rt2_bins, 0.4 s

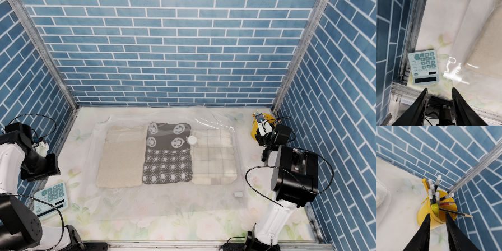R 498 -431 140, 96 -4 -29, 12 -86 50, 27. L 228 424 172, 15 6 -99, 36 -93 0, 43. Camera -143 -75 885, 65 -1 -76, 0 -100 1

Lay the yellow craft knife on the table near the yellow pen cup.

0 128 126 128 128 128 127 182 128 128 128 128 128 128 131
